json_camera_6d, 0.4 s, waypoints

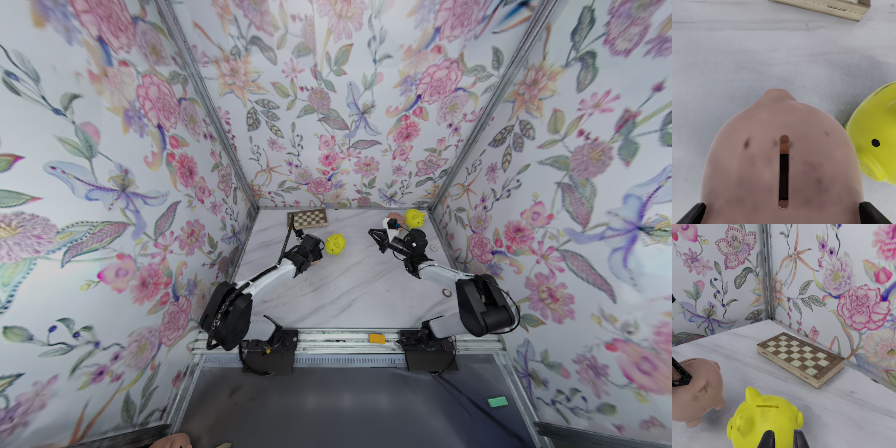R 154 35 811, -81 -42 42, 59 -59 55, 10. L -127 130 874, -5 -5 100, 95 -31 3, 75. Camera 885, 0 -65 -76
{"right": {"position": [0.154, 0.035, 0.811], "rotation": [-0.011, -0.693, -0.721, 0.591, -0.586, 0.554], "gripper": 0.010}, "left": {"position": [-0.127, 0.130, 0.874], "rotation": [-0.310, -0.949, -0.059, 0.949, -0.312, 0.030], "gripper": 0.075}}

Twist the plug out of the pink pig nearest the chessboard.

{"right": {"position": [0.146, 0.035, 0.811], "rotation": [-0.006, -0.678, -0.735, 0.551, -0.616, 0.564], "gripper": 0.009}, "left": {"position": [-0.132, 0.104, 0.833], "rotation": [-0.387, -0.915, 0.115, 0.864, -0.404, -0.300], "gripper": 0.034}}
